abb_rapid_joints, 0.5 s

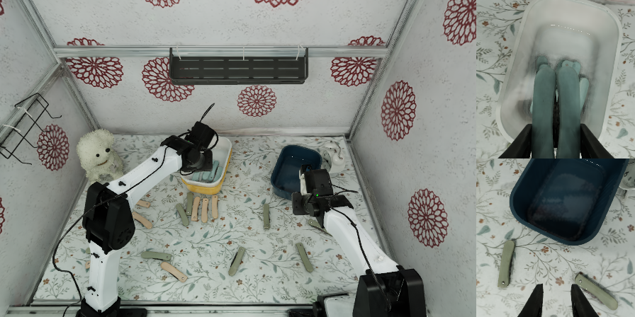R joints 6 74 49 -35 2 3, 326 -271 130, 56 3 -83, 6 -100 0, 31. L joints -31 123 111 -52 -16 -29, 467 74 152, 52 -2 -86, 2 -100 3, 45. Camera -130 -62 893, 64 0 -77, 0 -100 0
T_ROB_R: MoveAbsJ [5.8,74.0,49.4,-35.4,1.5,3.1], vmax, fine, tool0;
T_ROB_R: g_MoveTo 31.1;
T_ROB_L: MoveAbsJ [-30.9,122.6,111.1,-51.9,-16.5,-29.3], vmax, fine, tool0;
T_ROB_L: g_MoveTo 44.8;

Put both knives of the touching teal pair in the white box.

T_ROB_R: g_MoveTo 32.3;
T_ROB_L: MoveAbsJ [-27.3,139.8,124.0,-45.4,-14.6,-19.4], vmax, fine, tool0;
T_ROB_L: g_MoveTo 0.0;
